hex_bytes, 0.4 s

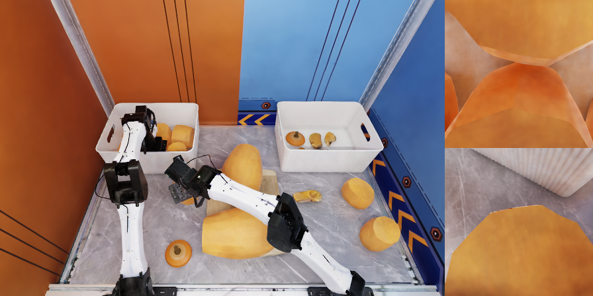R -134 780 476, -27 83 49, 87 -1 49, 89. L -300 808 662, -1 98 22, 100 1 0, 87. Camera 873, 0 76 65, 100 1 0

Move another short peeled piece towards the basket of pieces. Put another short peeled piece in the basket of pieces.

6868299717C07797D06147E980281E7FD7DC800565
